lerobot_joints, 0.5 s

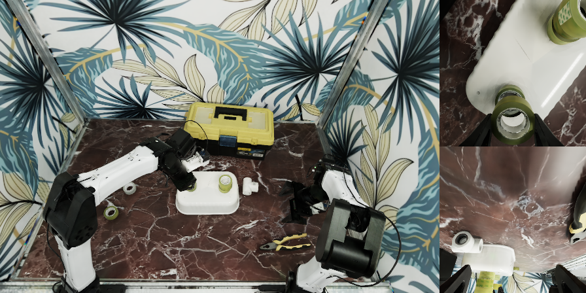R joints -19 90 58 -63 -30 71, 259 -300 86, 8 50 -86, -100 4 -7, 89. L joints -37 109 92 -55 6 18, 337 32 117, 16 -26 -95, -83 -56 1, 47. Camera -115 -58 883, 62 -2 -78, 0 -100 3
{"right_j1.pos": -18.7, "right_j2.pos": 90.1, "right_j3.pos": 58.4, "right_j4.pos": -62.7, "right_j5.pos": -30.5, "right_j6.pos": 71.2, "right_grip.pos": 99, "left_j1.pos": -37.0, "left_j2.pos": 109.4, "left_j3.pos": 91.7, "left_j4.pos": -54.7, "left_j5.pos": 5.9, "left_j6.pos": 17.8, "left_grip.pos": 52}

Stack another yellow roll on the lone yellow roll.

{"right_j1.pos": -18.7, "right_j2.pos": 90.1, "right_j3.pos": 58.4, "right_j4.pos": -62.7, "right_j5.pos": -30.5, "right_j6.pos": 71.2, "right_grip.pos": 100, "left_j1.pos": -36.9, "left_j2.pos": 110.2, "left_j3.pos": 90.4, "left_j4.pos": -51.1, "left_j5.pos": 6.1, "left_j6.pos": 17.7, "left_grip.pos": 40}
